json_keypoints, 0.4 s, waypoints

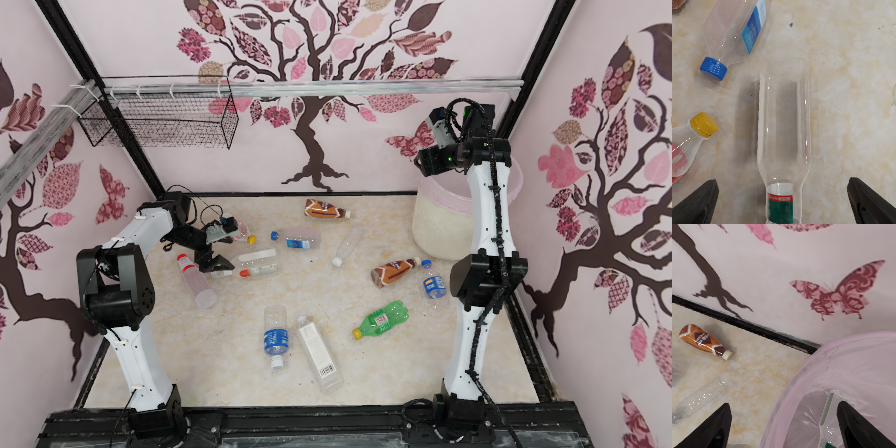R 567 -318 325, 73 27 -63, 37 -93 3, 73. L 425 245 105, 12 -59 -80, -98 -22 1, 89. Camera -115 -58 887, 63 -1 -77, -2 -100 -1
{"right": {"points": [479.7, -350.6, 400.6, 549.5, -274.8, 323.4, 584.3, -361.4, 326.3]}, "left": {"points": [410.3, 315.7, 200.4, 371.8, 233.0, 105.2, 478.6, 256.8, 104.2]}}

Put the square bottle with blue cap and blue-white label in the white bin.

{"right": {"points": [499.4, -235.9, 369.8, 534.0, -137.1, 294.6, 602.4, -201.5, 300.3]}, "left": {"points": [410.4, 316.0, 200.2, 371.9, 233.0, 105.2, 478.6, 256.8, 104.2]}}
